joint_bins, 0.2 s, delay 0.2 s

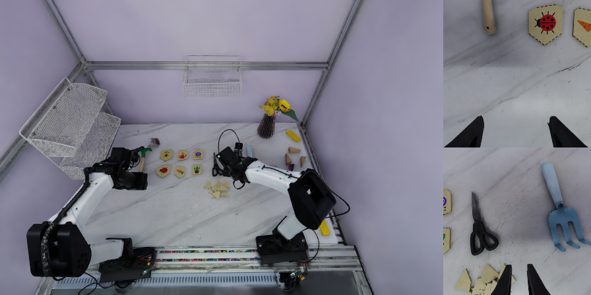R joints 37 85 53 -29 26 44, 316 -151 108, 59 -8 -80, -21 -98 -6, 16. L joints -6 72 53 -53 0 -1, 267 274 124, 32 -4 -95, -10 -100 1, 70. Camera -179 -38 904, 62 -6 -79, -10 -100 0

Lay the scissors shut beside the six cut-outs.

128 128 128 128 128 126 41 128 128 128 128 128 128 188
